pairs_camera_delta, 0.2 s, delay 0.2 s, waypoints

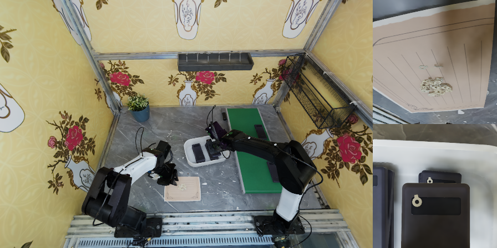R 150 125 907, -8 22 97, 97 -21 13, 47. L -54 285 819, 45 66 60, 26 -74 62, 19. Camera 871, -2 -64 -77

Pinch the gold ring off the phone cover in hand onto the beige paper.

R: position x=-31 y=+21 z=-69 rotation rx=+1.5 ry=+2.9 rz=+4.7 grip=-44 | L: position x=+29 y=-71 z=-7 rotation rx=-2.7 ry=+8.5 rz=-6.8 grip=+1
